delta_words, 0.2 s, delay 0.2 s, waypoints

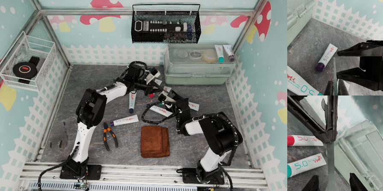R 155 841 570, -21 23 95, 59 -75 31, 45. L 95 818 593, 95 31 -4, 9 -36 -93, 3. Camera 970, 0 83 56, 100 0 0

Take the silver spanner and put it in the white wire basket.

R right 1 down 2 near 3 tipnear 1 close 1 L up 4 near 3 cw 1 tipright 1 close 3
